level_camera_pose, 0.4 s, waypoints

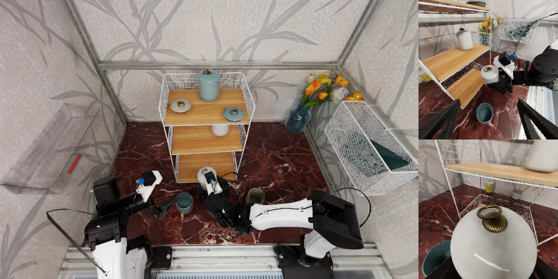R 3 707 359, -33 31 89, 92 -10 37, 75. L -131 596 280, 78 28 56, 59 1 -81, 94. Camera 880, 0 77 63, 100 -1 0
R501677340467531589592490537075 L467649320578528556559501419094

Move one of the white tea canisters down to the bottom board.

R496694352441525576579499561062 L467649320578528556559500419095
